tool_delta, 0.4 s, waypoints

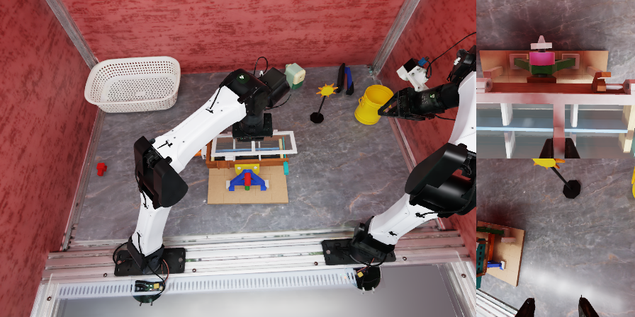R 389 579 462, -46 82 35, 89 43 16, 32. L 27 641 425, 5 98 19, 100 -5 0, 8. Camera 831, -2 87 49, 100 2 0

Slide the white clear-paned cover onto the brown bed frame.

R500500500501499499501 L499488500502499499492
